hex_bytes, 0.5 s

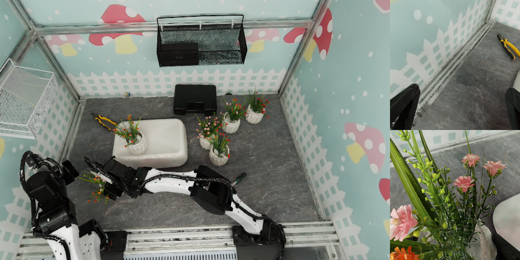R -336 855 328, -71 66 24, 31 -1 95, 86. L -495 725 324, -55 37 75, 81 0 59, 91. Camera 957, 1 83 56, 100 -1 0

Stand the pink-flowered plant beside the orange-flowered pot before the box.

7567F28B880F7F57FD4F880080080080080080000A
